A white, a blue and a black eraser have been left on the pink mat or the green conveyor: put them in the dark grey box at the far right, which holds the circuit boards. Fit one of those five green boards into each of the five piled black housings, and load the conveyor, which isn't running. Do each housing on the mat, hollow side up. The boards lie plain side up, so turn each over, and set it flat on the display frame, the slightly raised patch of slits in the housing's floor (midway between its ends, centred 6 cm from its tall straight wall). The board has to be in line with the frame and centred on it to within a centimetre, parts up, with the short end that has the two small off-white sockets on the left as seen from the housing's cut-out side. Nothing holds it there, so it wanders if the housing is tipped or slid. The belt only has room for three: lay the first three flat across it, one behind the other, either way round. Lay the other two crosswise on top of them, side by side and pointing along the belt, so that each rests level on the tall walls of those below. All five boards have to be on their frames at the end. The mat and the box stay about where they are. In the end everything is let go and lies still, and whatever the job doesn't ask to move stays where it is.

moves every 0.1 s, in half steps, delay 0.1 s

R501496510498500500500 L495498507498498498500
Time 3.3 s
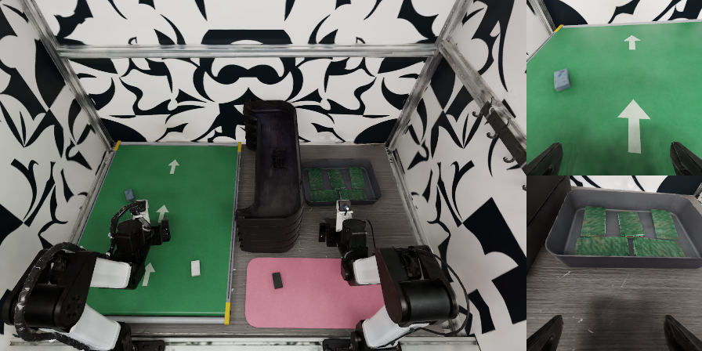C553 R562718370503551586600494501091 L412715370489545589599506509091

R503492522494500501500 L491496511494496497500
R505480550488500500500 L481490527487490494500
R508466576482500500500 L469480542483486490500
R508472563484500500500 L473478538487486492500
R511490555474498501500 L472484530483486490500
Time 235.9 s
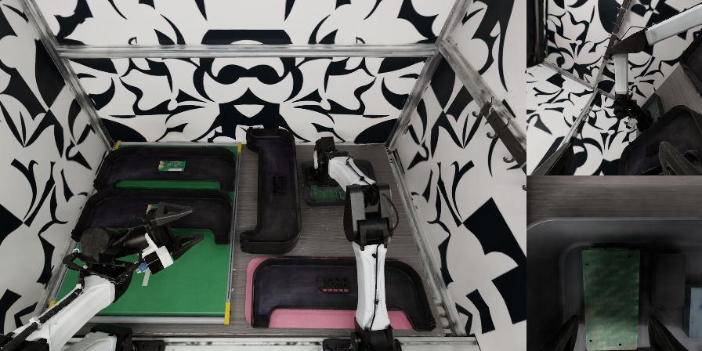C553 R552727415498593538600501503062 L464655333596486523523589459072

R497506496
R497506496
R499506496
R500504498
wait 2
R500502498500500500477
R500502498500500500477
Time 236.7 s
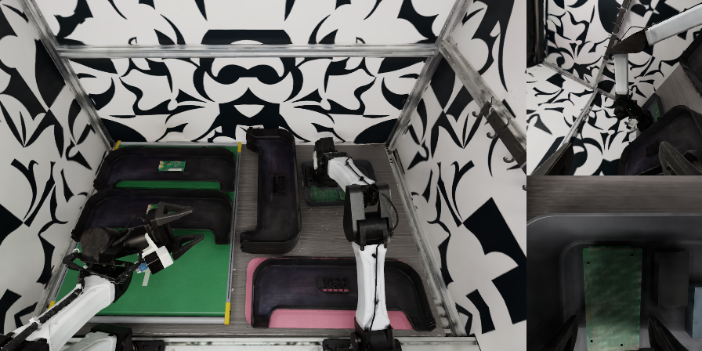C553 R552728415499593537600500503057 L464655333596486523523589459072

R500502498498500500488
R497502496498500500493
R497502496498500500493
R497502496498500500493
R499494496
R499486496
R501464496
R505442495
R500414488499500504490
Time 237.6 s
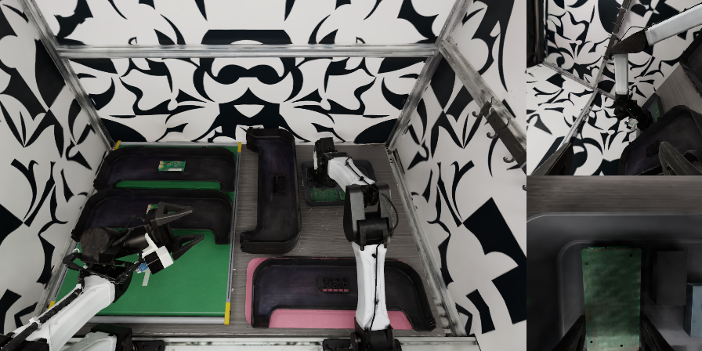C553 R552728414499593536600500503047 L464655333596486523523589459072

R496388486501500510490
R482378472502500518490
R471366462503502526504
R469368466508504527500
R461386453504504530490
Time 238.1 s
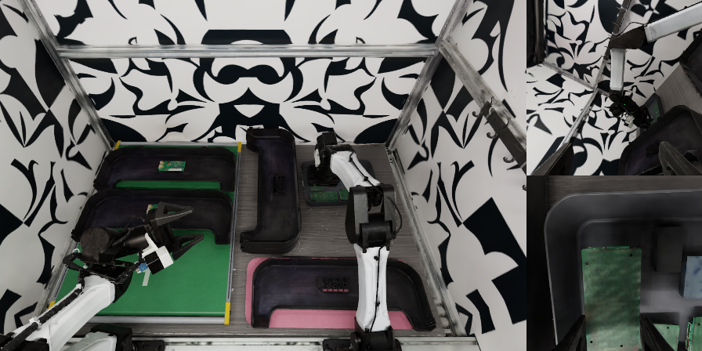C553 R550719409493595530600506502046 L464655333596486523523589459072

R454410440498504533490
R446422428495502537490
R457430449500502530504
R455422451502502530500
R451416450502502532490
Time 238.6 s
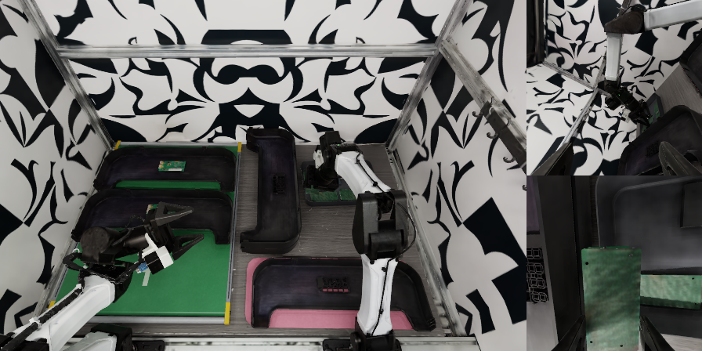C553 R543710397479594525597523498046 L464655333596486523523589459072

R443414437501502536490
R453420452502502530504
R453422452502502532500
R451424448501502534490
R445424435499502538490
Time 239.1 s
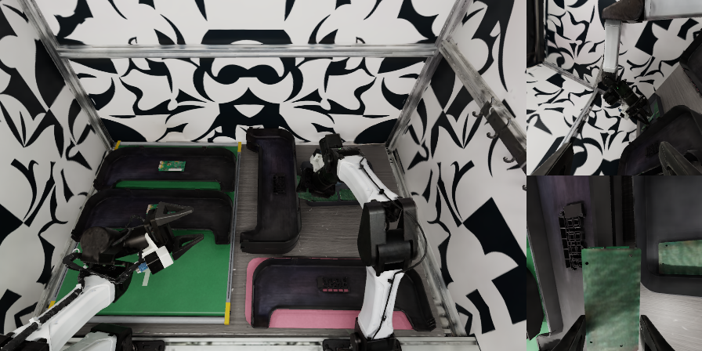C553 R535704387464591521592538493046 L464655333596486523523589459072

R453426454504500532490
R450420456504500534504
R448420455505502536500
R441422439501502538490
R454428456504500532490
